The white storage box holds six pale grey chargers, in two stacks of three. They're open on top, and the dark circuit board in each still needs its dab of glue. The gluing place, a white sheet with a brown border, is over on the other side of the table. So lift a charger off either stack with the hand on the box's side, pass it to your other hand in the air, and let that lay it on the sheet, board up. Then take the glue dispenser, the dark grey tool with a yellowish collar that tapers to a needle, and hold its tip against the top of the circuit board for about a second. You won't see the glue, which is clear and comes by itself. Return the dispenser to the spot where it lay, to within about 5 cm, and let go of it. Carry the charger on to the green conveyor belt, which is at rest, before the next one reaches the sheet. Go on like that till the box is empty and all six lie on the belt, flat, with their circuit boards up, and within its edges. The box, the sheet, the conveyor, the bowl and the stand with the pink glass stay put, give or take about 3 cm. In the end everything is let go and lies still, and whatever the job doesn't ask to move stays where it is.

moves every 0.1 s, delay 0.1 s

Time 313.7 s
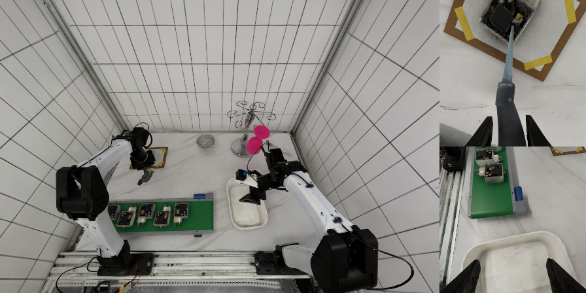C550 R520656322430571504508502600077 L404677366488598518587501549034

L487492509501504501490
L488490511502503501490
L488487512503502501490
L491488513504501501490
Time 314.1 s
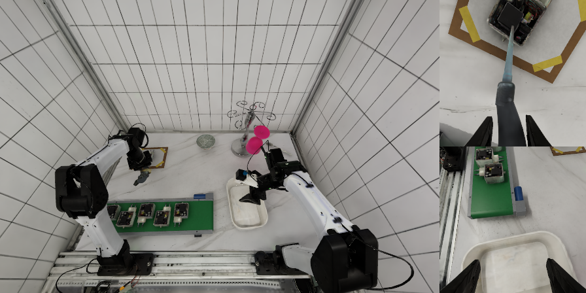C550 R520656322430571504508502600077 L401678365490598515588502547034

L493491512504501501490
L495494511504501501490
L495495511504501502490
L495494510504501502490
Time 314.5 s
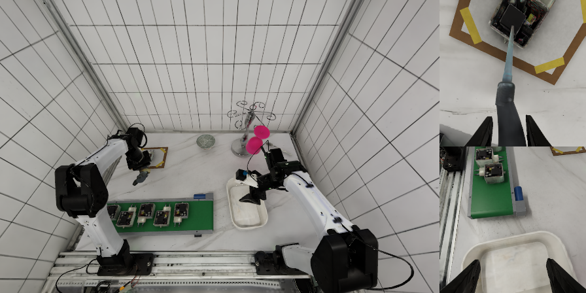C550 R520656322430571504508502600077 L400679365491599514588501547034

L495493509504501502490
L495493508503501502490
L495493507503501502490
L495493507503501502490
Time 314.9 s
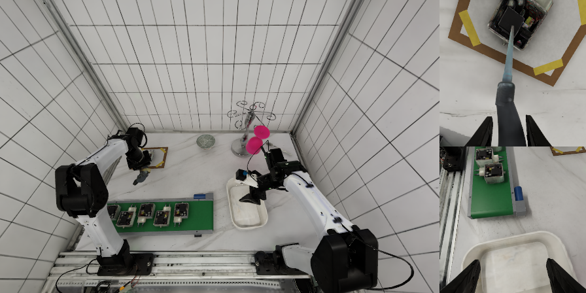C550 R520656322430571504508502600077 L400679366491598515589501547034

L495493507503500502490
L496493507503500502490
L497493506
L498494506
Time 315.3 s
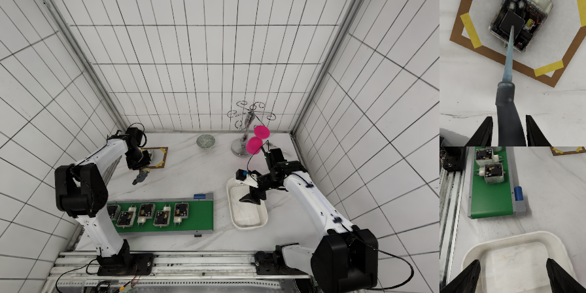C550 R520656322430571504508502600077 L399679367490598516589501546034

L499495504
L499497503
hold
hold
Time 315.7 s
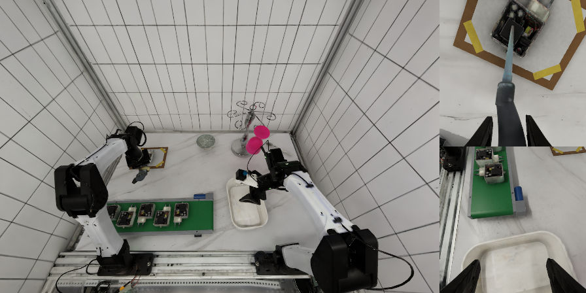C550 R520656322430571504508502600077 L399678368489598518589501546034

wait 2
L500505500
L500511500
L500511499
L500515497
L500519494
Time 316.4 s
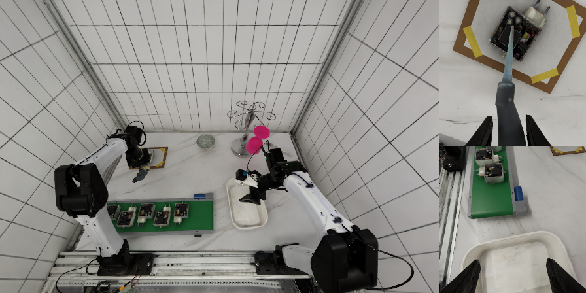C550 R520656322430571504508502600077 L399677369489597520589500546034

L500518493497500500490
L500518494497500500490
L500517494
L500516494
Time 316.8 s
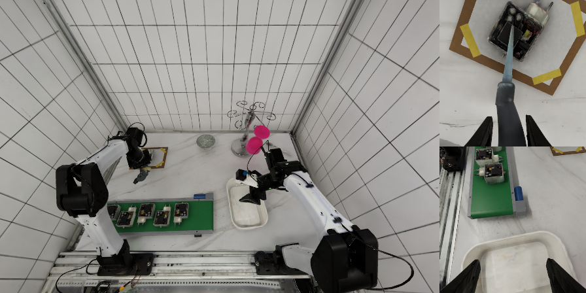C550 R520656322430571504508502600077 L399680369489597520589500546034

L500515494
L500514493
L500513493
L501513492497500499490
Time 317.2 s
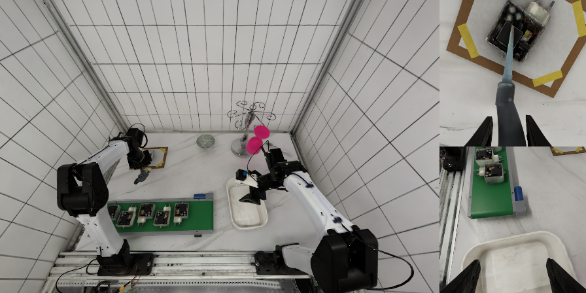C550 R520656322430571504508502600077 L399681370489597521589500546034

L501513492497500499490
L501512492497500499490
L501512492496500499490
L501512492496500499490
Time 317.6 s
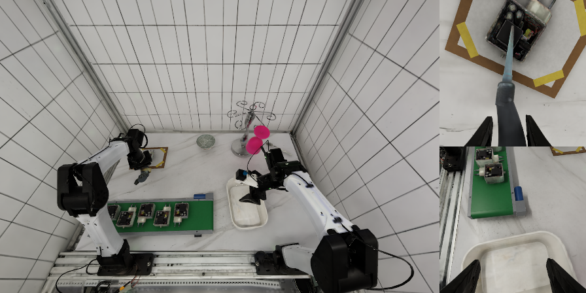C550 R520656322430571504508502600077 L399682369489597521589500546034

L501512492496500499490
L501512492496500499490
L501510492497500499490
L501507494
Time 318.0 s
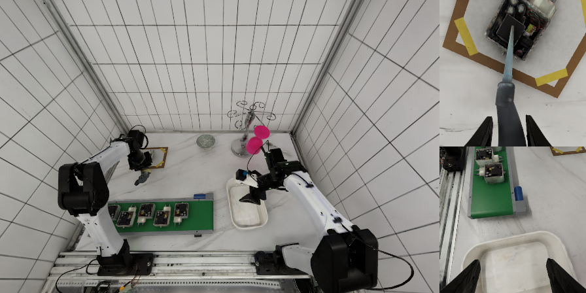C550 R520656322430571504508502600077 L399684368489598519589501546034

L501504496
L501504496
L501503496
L501503496
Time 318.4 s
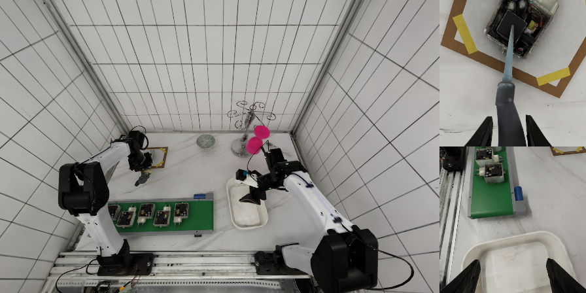C550 R520656322430571504508502600077 L399685368489598519589501546034

L501503496
L501502496
L500501497
L500500498
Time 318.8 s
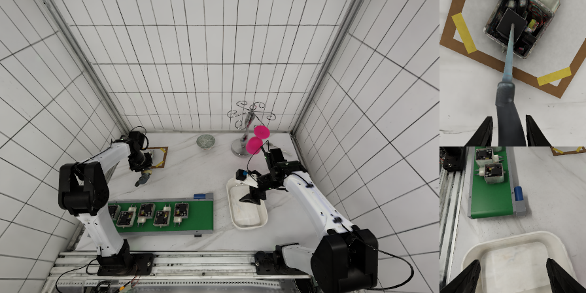C550 R520656322430571504508502600077 L399685368489598519589501546034

L500500498
L500500498
L500500498
L500500498
L500500498
L500500498
L500500498
L500500498
hold
L500500498
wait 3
L501489497
L502478495
L516470493501500501490
L531462494505500502490
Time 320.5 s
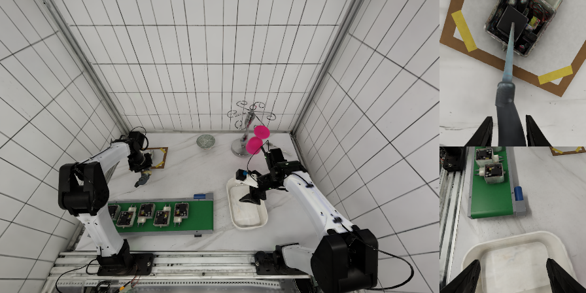C550 R520656322430571504508502600077 L399685366489598515589502546034

L543467501510500502490
L550473509514500503490
L547483512515498503490
L528489515514496503490
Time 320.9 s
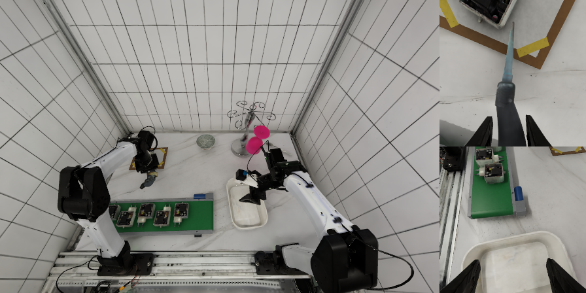C550 R520656322430571504508502600077 L412680361489598514590504543034

L527489517515495503490
L532487520517495503490
L540487520519496504490
L534487520517498502490
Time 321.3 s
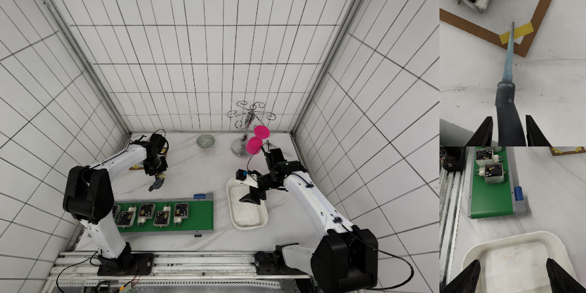C550 R520656322430571504508502600077 L421682360485597517590506544034

L535488519517497501490
L534489520517496501490
L540492519518496502490
L535493518516497501490
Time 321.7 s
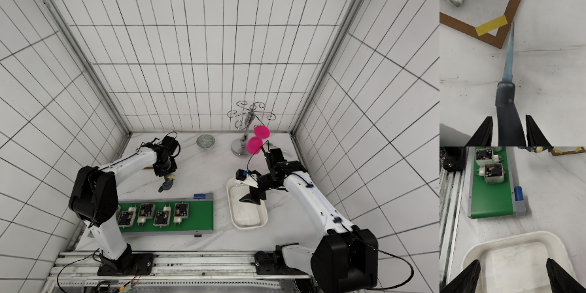C550 R520656322430571504508502600077 L432681360482596524590506544034

L533505518514497501490
L529516518513496501490
L527521518513496502490
L523526516513497501490
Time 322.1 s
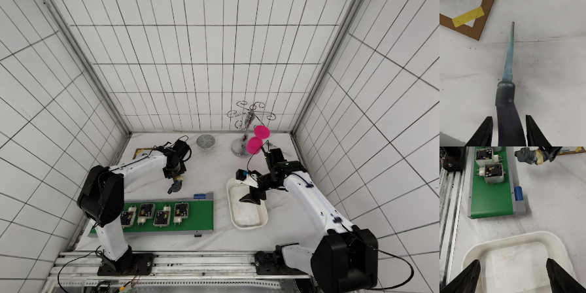C550 R520656322430571504508502600077 L441685359480594528590506544034

L519526517513497499490
L512521519512497498490
L509517521512497498490
L509510522512498498490
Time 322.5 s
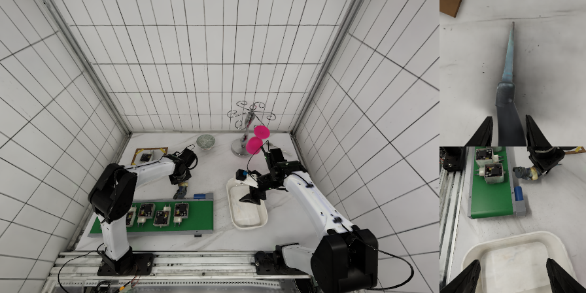C550 R520656322430571504508502600077 L445696358479593529590507544034

L509506521512498498490
L509501520511498498490
L509500518510499499490
L508499517509499499490
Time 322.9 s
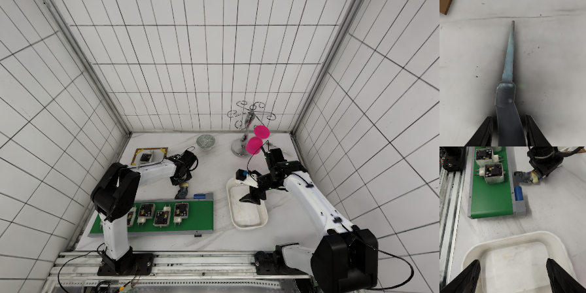C550 R520656322430571504508502600077 L445698359479592532589505545034

L508499516508499499490
L507499515508499499490
L507499515508499499490
L506499514507499499521
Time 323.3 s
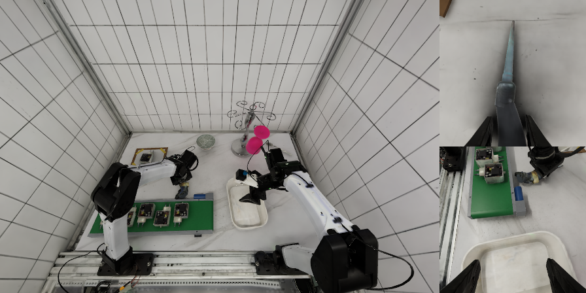C550 R520656322430571504508502600077 L445698360479592533589504546034

L505499511505499499521
L504499507504500499516
L504499504
L503500501
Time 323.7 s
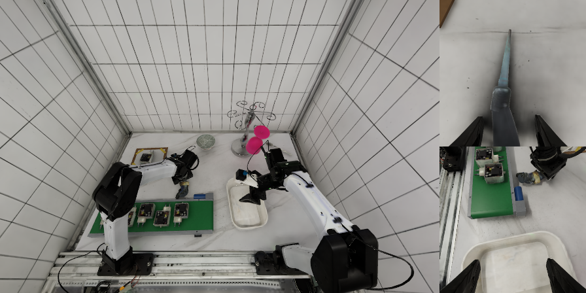C550 R520656322430571504508502600077 L446698363479590538588501547053

hold
L500501498
L499501498
L499490498
L499478498
L497457500
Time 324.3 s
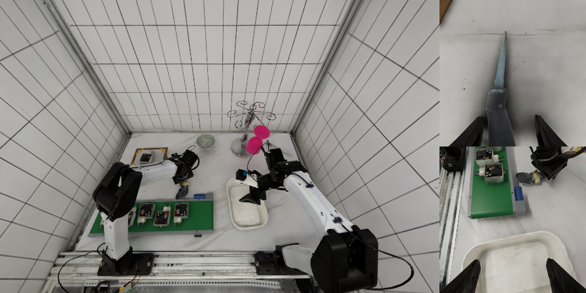C550 R520656322430571504508502600077 L447698363479590539589501546054

L495437503500501500500
L482441509500505499505
L469454511500509499505
L457475511497512499500
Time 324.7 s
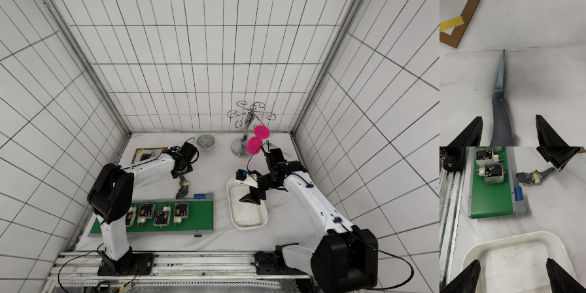C550 R520656322430571504508502600077 L446685366480589540589500545057

L454490511495514500505
L459496510496517499505
L464496512498519498500
L479492510500516497500
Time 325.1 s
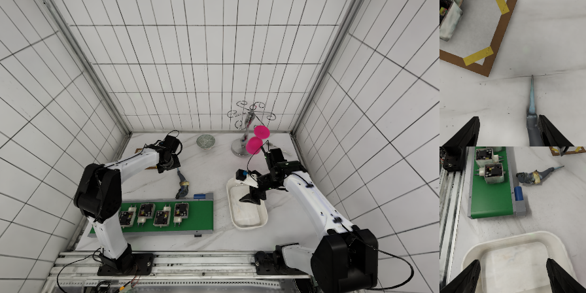C550 R520656322430571504508502600077 L429684370481591536592504538062

L480489513501516497505
L477489516502517497505
L470490519502518497500
L475490517502514497500
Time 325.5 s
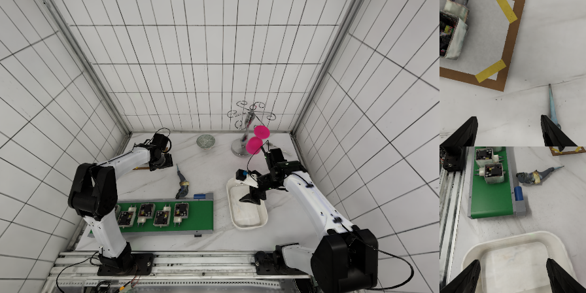C550 R520656322430571504508502600077 L420685373486593535596504527066

L476491519502515497505
L477494521502516497505
L471498522501518497500
L476499517501514498500
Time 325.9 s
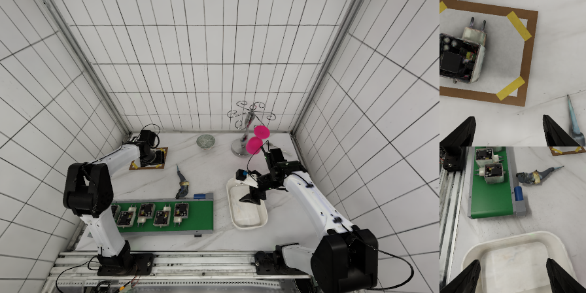C550 R520656322430571504508502600077 L409684378491593536598503517071

L476498516501514498505
L480496516501515497505
L481496517500515497500
L482497513500512497500
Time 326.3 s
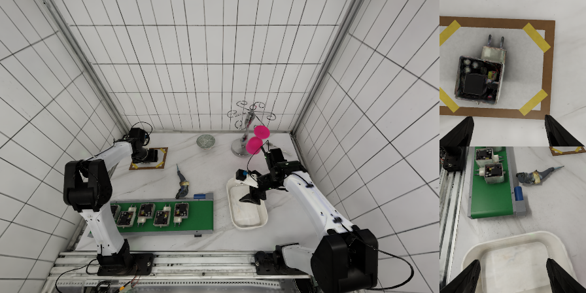C550 R520656322430571504508502600077 L399685383494593536600503508075

L485498508500511497500
L490498506500510497500
L492498507500510497500
L493497507500508497500
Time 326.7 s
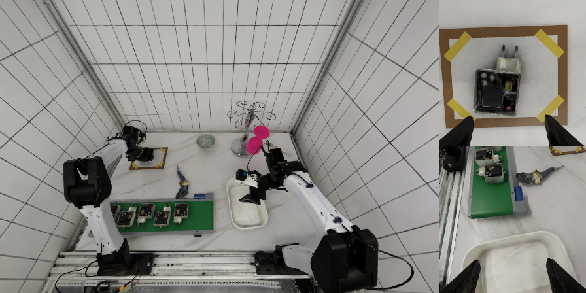C550 R520656322430571504508502600077 L393685386497593535600503501075

L494497505501507497500
L495497504501506497500
L495497504501506497500
L494497506501506497500
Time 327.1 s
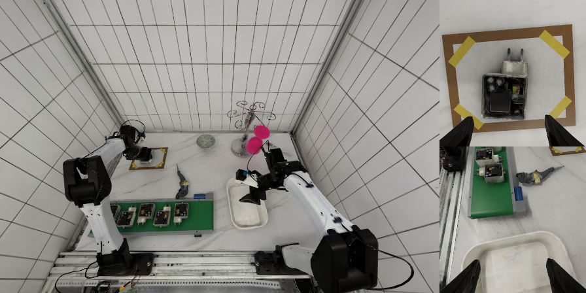C550 R520656322430571504508502600077 L391686387498594535600503497075

L495496506501505497500
L497496504501504497500
L500496503501504497500
L502496502501503496500
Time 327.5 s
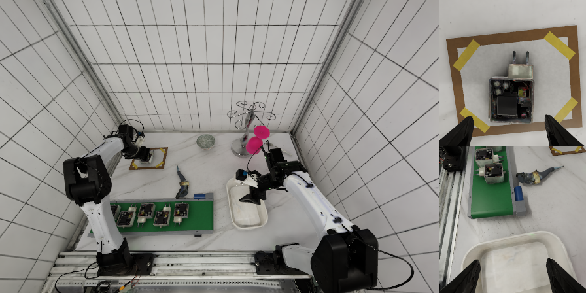C550 R520656322430571504508502600077 L389686388499594534600503495075

L501496503501503496500
L501496503502503496500
L501496503502503497500
L501496502502502497500
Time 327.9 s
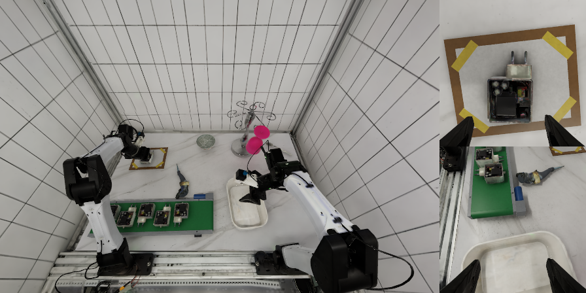C550 R520656322430571504508502600077 L389686388500594534600502493075

L501497502
L501497502
L501497502
L500497502
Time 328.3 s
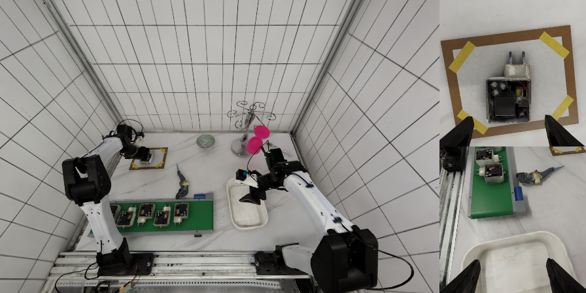C550 R520656322430571504508502600077 L389686388503594535600500492075

L499497502
L499497502
L499497502
L499498501
hold
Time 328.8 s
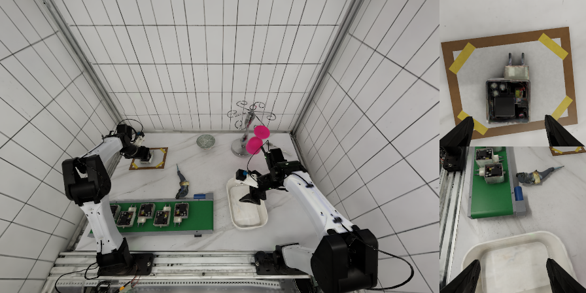C550 R520656322430571504508502600077 L389685388503594535600499492075

hold
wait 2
L501507501
L503515503
L503523505
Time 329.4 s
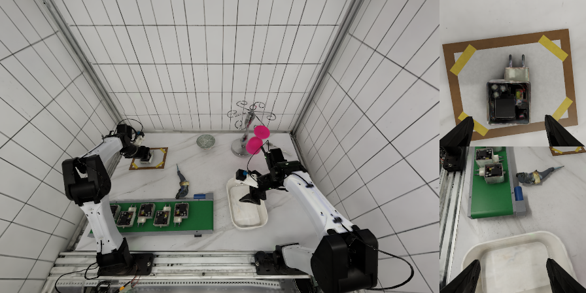C550 R520656322430571504508502600077 L389685389503593537600500492075

L504531505
L504536503496499500500
L504535500495499500500
L504528499496499500500
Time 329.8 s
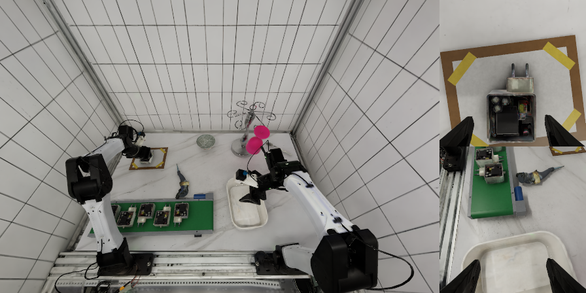C550 R520656322430571504508502600077 L388690392503592538600500492075

L504522500497499500500
L504517499
L504516498497499500500
L504514497497499500500
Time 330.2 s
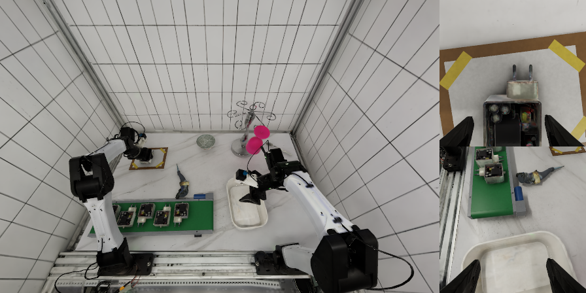C550 R520656322430571504508502600077 L388693393503592538600500492075

L504514496497499500500
L504514496497499500500
L504514496497499500500
L504513495496499500500
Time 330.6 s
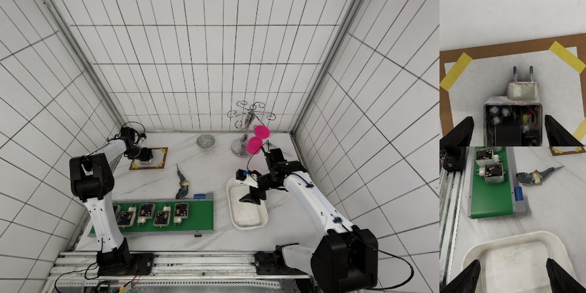C550 R520656322430571504508502600077 L388693393503592538600500492075

L504511495497499500500
L502506496
L501502497
L499499500500500500492
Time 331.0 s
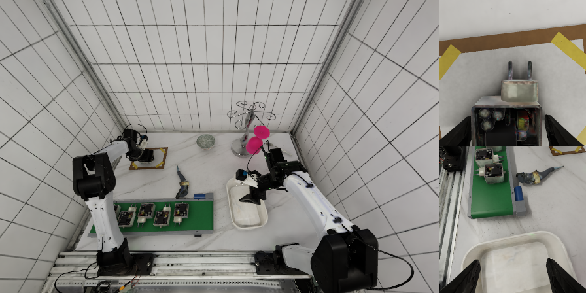C550 R520656322430571504508502600077 L389696392502593536600500493075

L499499500500500500492
L500499500500500500495
hold
hold
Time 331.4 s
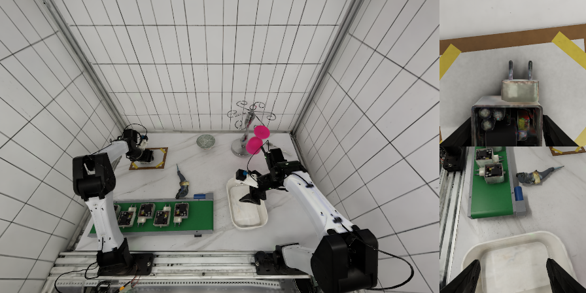C550 R520656322430571504508502600077 L389696392502593535600500493068

hold
L499499500500500500477
L500499500500500500477
L500499500500500500488
L500499500500500500488
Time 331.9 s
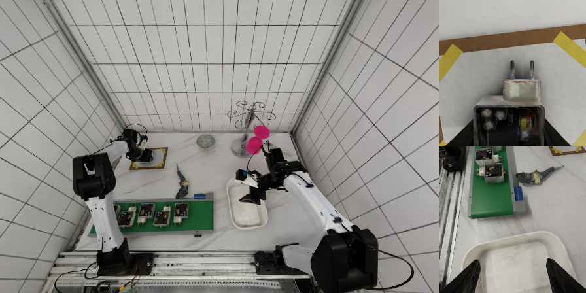C550 R520656322430571504508502600077 L389696392502593535600500493058

L500499500500500500488
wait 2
L500487500
L500475500
L504454497
L506433496
L516435488504500500490
L525441479505500501490
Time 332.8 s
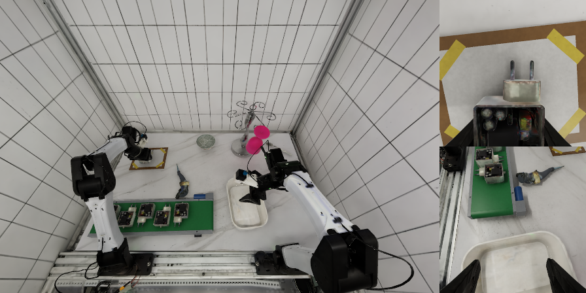C550 R520656322430571504508502600077 L390690390503595531600499493058

L531453472505499501490
L524471477503499501490
L522482478503498500490
L522486477503497501490
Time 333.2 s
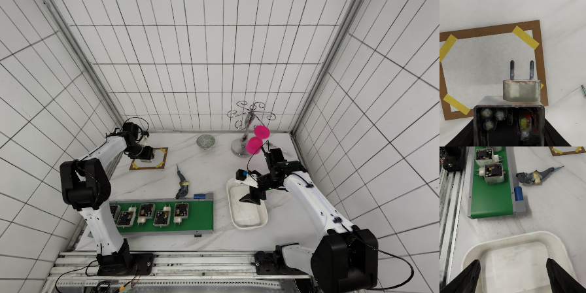C550 R520656322430571504508502600077 L400679382503595532600500492058

L526484472504497501490
L521478484507498501490
L523475487509498500490
L523477485509497500490
